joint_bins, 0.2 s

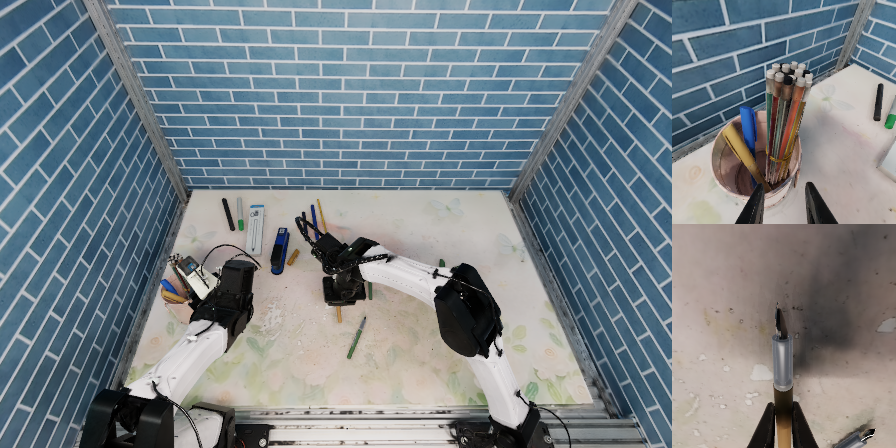R joints 48 129 106 -57 -2 41, 316 50 40, 7 15 -99, 12 -98 -14, 10. L joints -11 67 33 -10 -52 -42, 302 382 150, 58 69 -43, 78 -62 6, 28. Camera -120 73 888, 64 -2 -77, -1 -100 1

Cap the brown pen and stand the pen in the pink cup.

120 96 77 179 115 98 0 117 148 155 99 147 136 77
